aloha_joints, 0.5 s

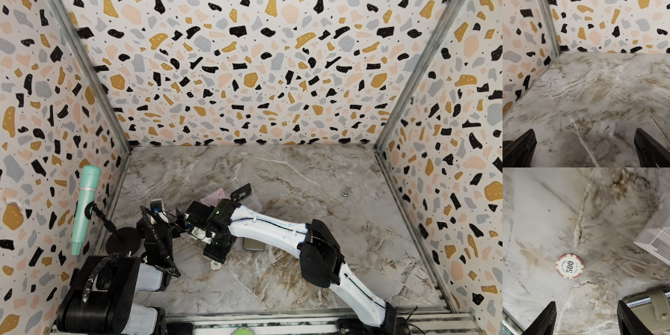R joints 63 139 126 -72 -1 -3, 224 134 74, 5 9 -99, 91 -41 1, 58. L joints -4 83 9 58 -19 -1, 338 332 114, 94 25 -25, 24 -97 -6, 92. Camera -129 60 893, 65 -3 -76, -3 -100 2
[-0.069, 1.454, 0.156, 1.012, -0.328, -0.023, 1.00, 1.105, 2.419, 2.203, -1.252, -0.019, -0.049, 0.63]

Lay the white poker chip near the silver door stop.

[-0.069, 1.454, 0.156, 1.012, -0.328, -0.023, 1.00, 1.148, 2.507, 2.267, -1.261, -0.014, -0.006, 0.64]
